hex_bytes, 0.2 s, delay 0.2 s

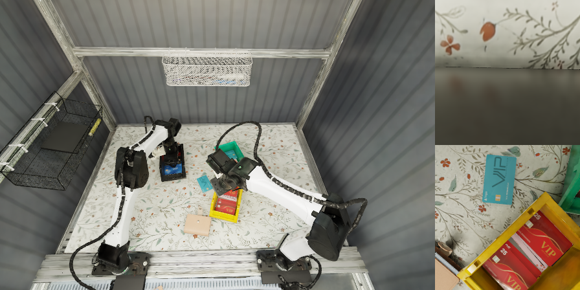R 15 701 376, -21 91 35, 86 -1 52, 0. L -230 839 591, -2 100 -1, -17 1 99, 71. Camera 871, 0 77 64, 100 0 0

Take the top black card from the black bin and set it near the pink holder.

800800800800800800FFF8087F87F88008008005AD
